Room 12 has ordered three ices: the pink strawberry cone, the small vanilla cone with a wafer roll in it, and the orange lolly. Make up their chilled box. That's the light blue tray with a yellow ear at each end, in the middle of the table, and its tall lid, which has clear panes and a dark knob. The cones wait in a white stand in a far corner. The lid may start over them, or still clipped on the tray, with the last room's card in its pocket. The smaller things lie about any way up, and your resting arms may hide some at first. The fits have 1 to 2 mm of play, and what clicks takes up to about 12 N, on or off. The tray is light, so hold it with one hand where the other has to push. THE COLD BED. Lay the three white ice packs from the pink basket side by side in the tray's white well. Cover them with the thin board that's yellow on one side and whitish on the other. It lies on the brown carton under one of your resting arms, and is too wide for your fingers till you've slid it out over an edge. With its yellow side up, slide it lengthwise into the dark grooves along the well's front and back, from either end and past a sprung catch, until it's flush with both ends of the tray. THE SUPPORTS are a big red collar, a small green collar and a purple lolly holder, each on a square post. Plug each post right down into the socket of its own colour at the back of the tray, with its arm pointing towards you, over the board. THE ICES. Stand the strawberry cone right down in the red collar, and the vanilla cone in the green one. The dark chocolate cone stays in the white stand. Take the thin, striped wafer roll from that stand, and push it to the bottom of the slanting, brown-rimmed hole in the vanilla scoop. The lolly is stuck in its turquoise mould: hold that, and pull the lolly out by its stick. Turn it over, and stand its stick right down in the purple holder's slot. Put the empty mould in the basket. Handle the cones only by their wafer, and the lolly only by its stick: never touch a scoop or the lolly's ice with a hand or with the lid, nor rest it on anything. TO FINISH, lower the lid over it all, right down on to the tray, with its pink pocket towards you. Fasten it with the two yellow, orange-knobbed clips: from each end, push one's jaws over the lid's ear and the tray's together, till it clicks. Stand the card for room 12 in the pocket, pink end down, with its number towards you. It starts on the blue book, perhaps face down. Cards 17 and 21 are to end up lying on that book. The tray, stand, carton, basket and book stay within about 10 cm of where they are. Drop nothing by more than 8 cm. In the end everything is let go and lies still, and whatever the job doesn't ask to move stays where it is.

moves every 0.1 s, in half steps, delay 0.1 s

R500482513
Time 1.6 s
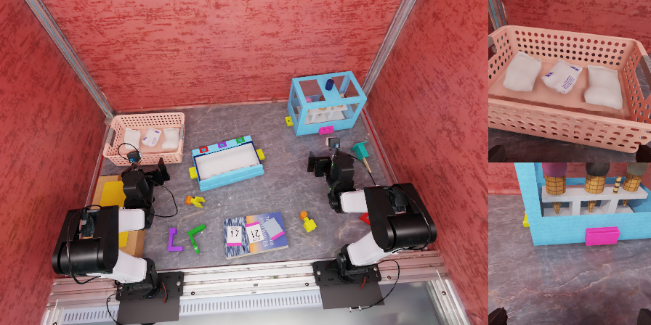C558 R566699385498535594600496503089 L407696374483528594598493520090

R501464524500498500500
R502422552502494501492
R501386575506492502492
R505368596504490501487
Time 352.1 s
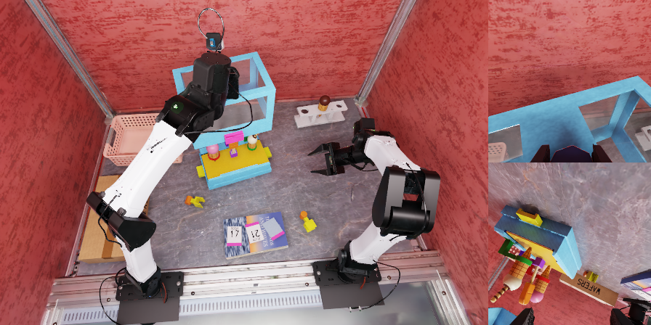C558 R550693368427565520514543411052 L481614394506528596600499494028

L512526494494496501490
L507526498494496501490
L502524501494494501490
L500524503494496501490
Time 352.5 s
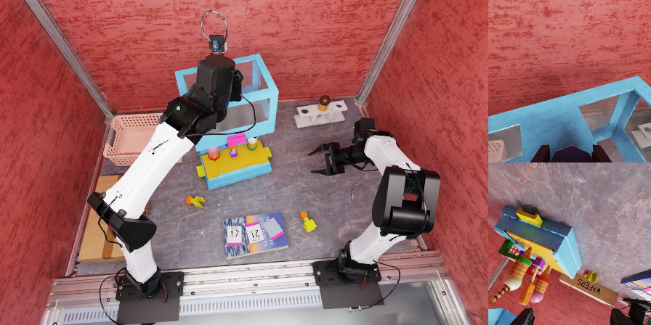C558 R550693368427565520514543411052 L482614393506528596600498494028

L502524501494496501490
L503524502494496501490
L503524502495496503490
L503522502495498503490
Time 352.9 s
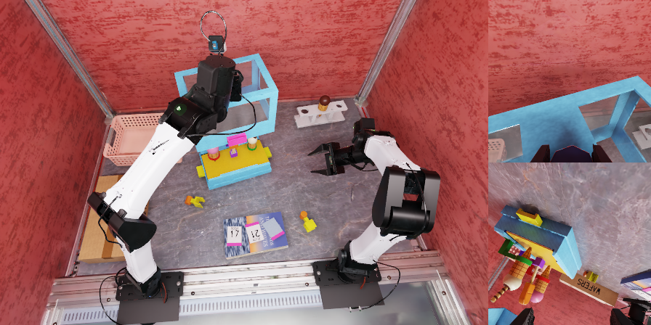C558 R550693368427565520514543411052 L482614392505529596600497496028

L503520502
L502516504
L502510504
L502506504
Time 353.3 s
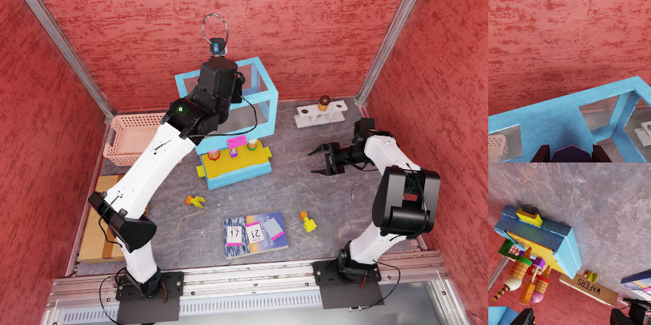C558 R550693368427565520514543411052 L482616392504530595600498496028

L502504504
L502504504
L502504504
L502504504
L503504502
L503504502
L503504502
L502504504
L502504504
L503502502
hold
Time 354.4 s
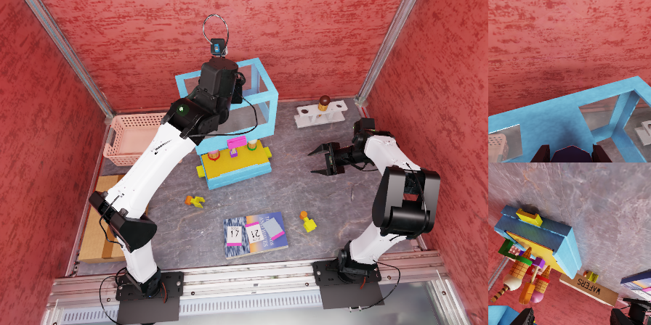C558 R550693368427565520514543411052 L482617393504531595600499496028

hold
L498494499
L498494499
L498494499
L502502497
L505512497501502498490
L508520496500504500490
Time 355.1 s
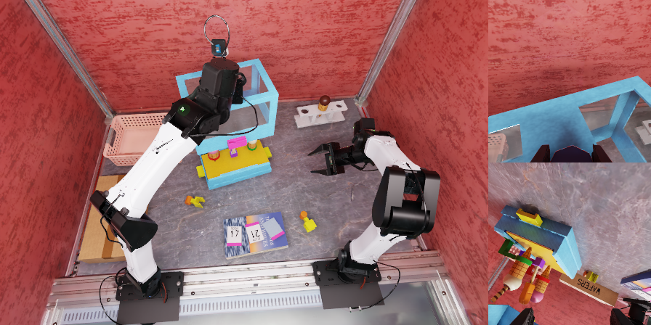C558 R550693368427565520514543411052 L482618393504531595600499496028

L509522492
L506518489502506497490
L503514487508506493490
L498518486509504492490
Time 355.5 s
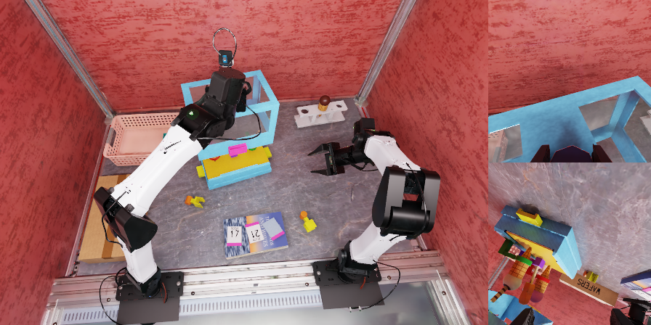C558 R550693368427565520514543411052 L484629394503536593600503495028

L500518487510504490490
L503516490512504489490
L502520491512504489490
L502520491512504489490
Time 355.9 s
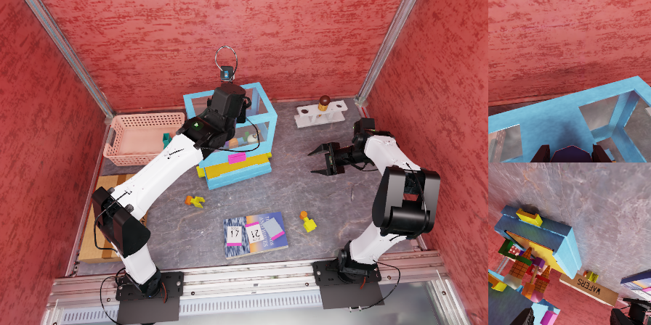C558 R550693368427565520514543411052 L484640393503537593600504495028

L502520491512504489490
L503518493513504487490
L503514493513504487490
L503498493513504487490
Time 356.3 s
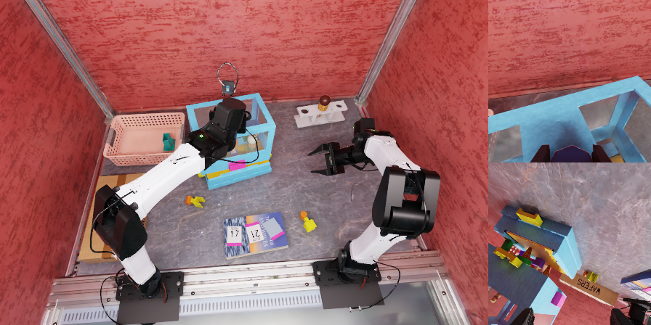C558 R550693368427565520514543411052 L483650393503537593600504495028

L503490490513504487490
L503484490513504487490
L502488488512504489490
L502482488510502490490
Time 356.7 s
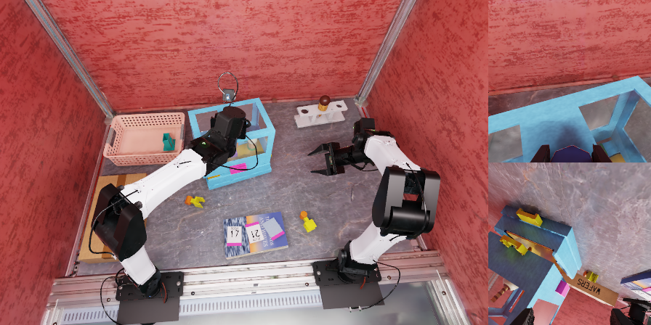C558 R550693368427565520514543411052 L484655393503536593600503495028

L503480487509502492490
L502482484509502492490
L501486483506502492490
L497484485506502492490
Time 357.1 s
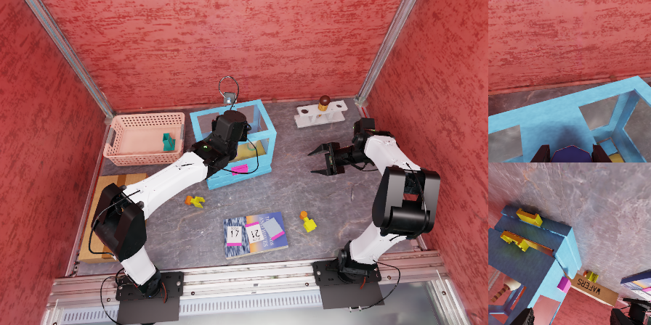C558 R550693368427565520514543411052 L485657392505534594600502494028

L496482486506500492490
L495486483506502492490
L497488482505500494490
L498486483505502494490
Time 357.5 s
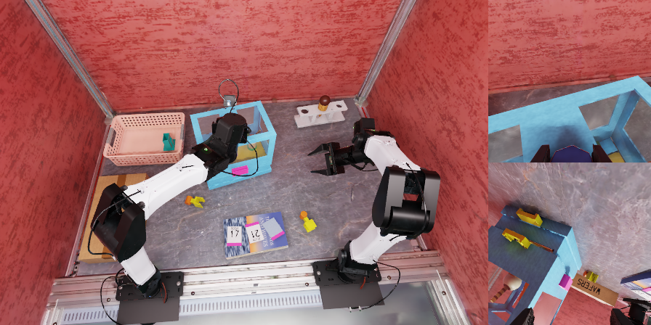C558 R550693368427565520514543411052 L484658392505533594600501495028

L498484486504502495490
L498484486504502495490
L498484486504502495490
L498484486
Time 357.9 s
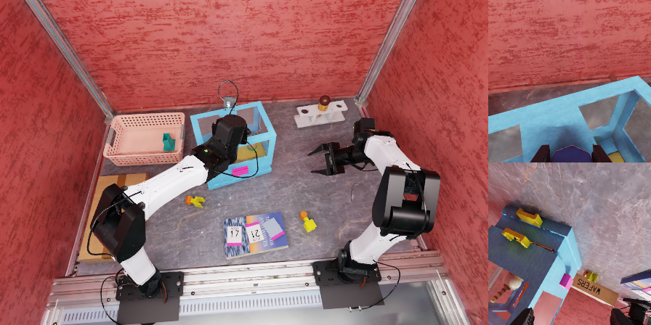C558 R550693368427565520514543411052 L485659392504533594600501495028

L498482486
L499484489
L501486493
L500494497
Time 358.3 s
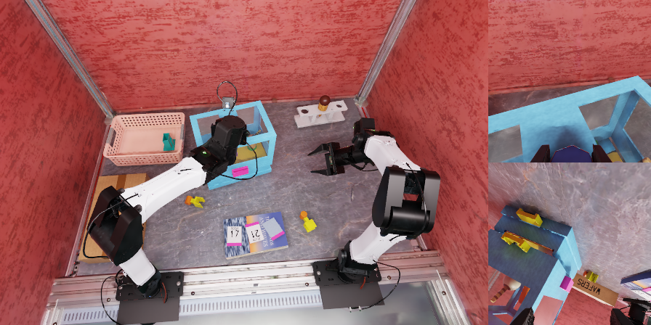C558 R550693368427565520514543411052 L484656390506531595600500494028

hold
L500504503
hold
hold
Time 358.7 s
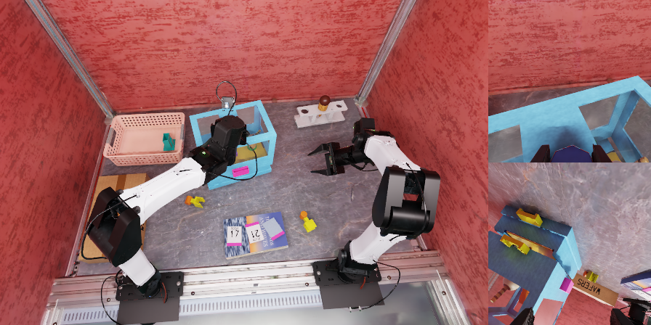C558 R550693368427565520514543411052 L484656390506531595600499494028

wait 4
L493496505500496500490
L487490507503494500490
L488492506503494500490
L487496507503494500490
L487500507503494500490
L489504507503494500490
L488504506503494500490
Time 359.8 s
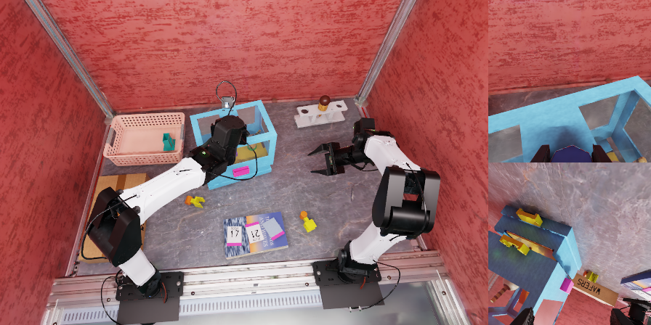C558 R550693368427565520514543411052 L485656390506531595600499494028

L488506506502494501490
L488504506502494501490
L488502506502494501490
L488502506502494501490
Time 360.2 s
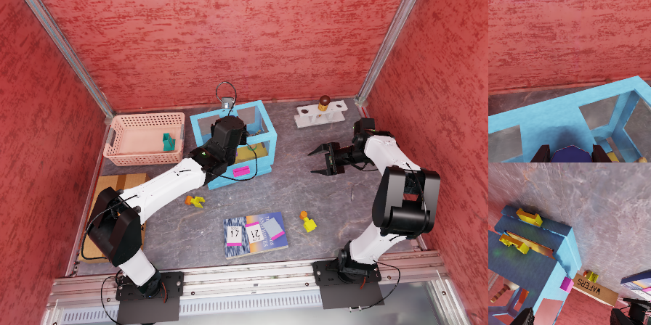C558 R550693368427565520514543411052 L485656390506530595600498494028

L488502506502494501490
L488502506502494501490
L491504505
L495504503
L499504502
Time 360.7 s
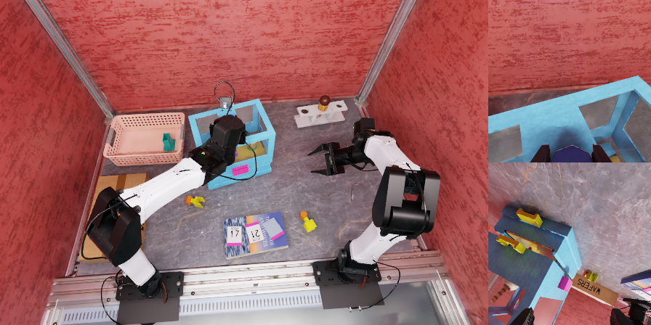C558 R550693368427565520514543411052 L483656390504530595600498496028

L502506501
L502506501
L502506501
L502506501
L502506501
L502506501
L502506501
L502506501
L506506499
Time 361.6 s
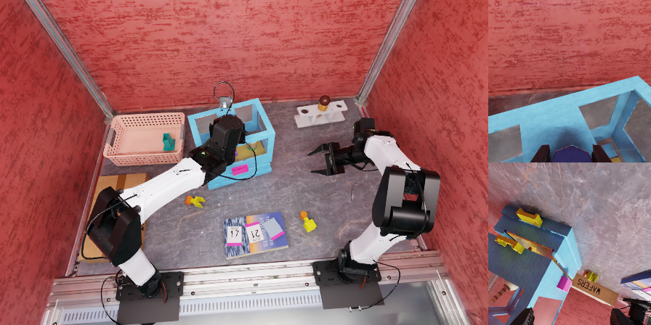C558 R550693368427565520514543411052 L483656391504529596600499497028

L509506495
L508504496
L507502495
L505506497
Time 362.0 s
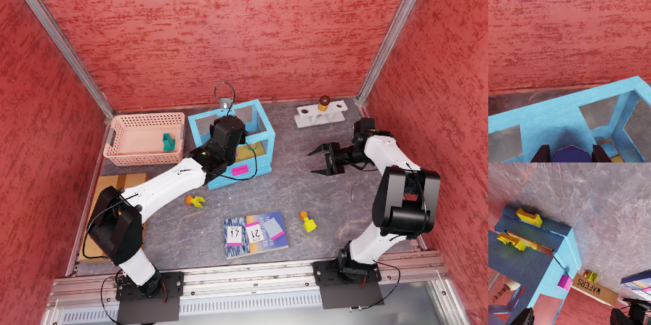C558 R550693368427565520514543411052 L483657391503530595600499497028

L505510497
L505514497
L505516497
L507518498
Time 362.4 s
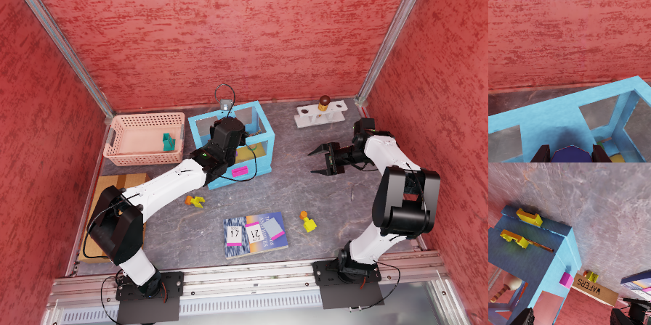C558 R550693368427565520514543411052 L483659391503530595600499497028

L507524498
L507530498
L507530498
L506524499
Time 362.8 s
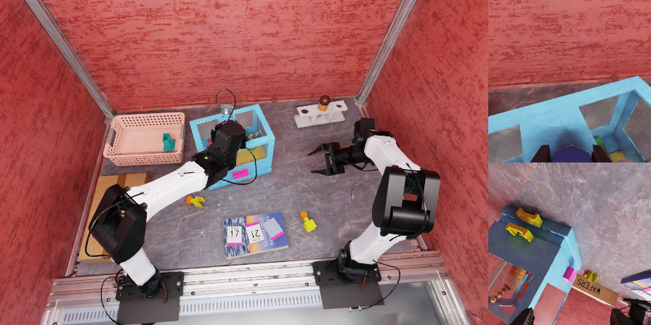C558 R550693368427565520514543411052 L483663390503530595600499497028

L504520498
L505514497
L507512498
L507512498
